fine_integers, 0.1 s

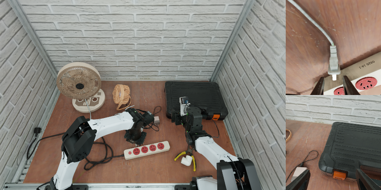R 378 -256 153, 90 13 -42, 16 -99 3, 75. L 235 -17 40, -6 0 -100, -36 -93 2, 29. Camera -110 -55 881, 63 0 -78, 0 -100 0
37766,-25608,15337,-25865,-2300,-16602,7464,23549,-1718,3964,30762,-5689,-966,2916

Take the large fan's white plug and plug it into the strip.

37763,-25587,15337,-25856,-2309,-16596,7415,23779,-2140,2857,30716,-5552,-983,3000
